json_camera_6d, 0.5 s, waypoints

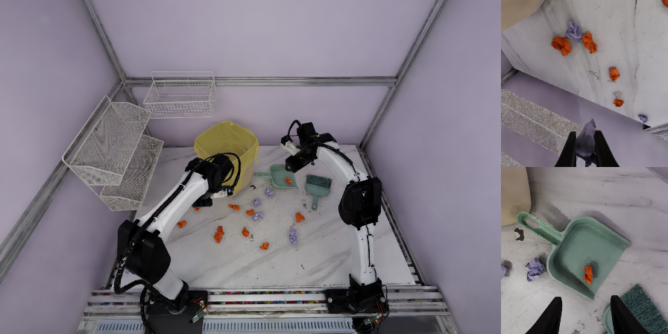R 182 -5 996, -28 33 90, 78 -47 41, 46. L -201 107 817, -47 31 83, 12 95 -29, 14. Camera 904, 0 -63 -78
{"right": {"position": [0.182, -0.005, 0.996], "rotation": [-0.563, -0.817, 0.127, 0.779, -0.473, 0.412], "gripper": 0.046}, "left": {"position": [-0.201, 0.107, 0.817], "rotation": [0.873, 0.036, 0.486, 0.121, 0.950, -0.287], "gripper": 0.014}}

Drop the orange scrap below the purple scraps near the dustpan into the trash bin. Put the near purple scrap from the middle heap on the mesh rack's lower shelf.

{"right": {"position": [0.198, 0.023, 1.023], "rotation": [-0.617, -0.730, 0.296, 0.774, -0.494, 0.396], "gripper": 0.047}, "left": {"position": [-0.319, 0.003, 0.793], "rotation": [0.477, 0.440, 0.761, -0.265, 0.897, -0.353], "gripper": 0.000}}
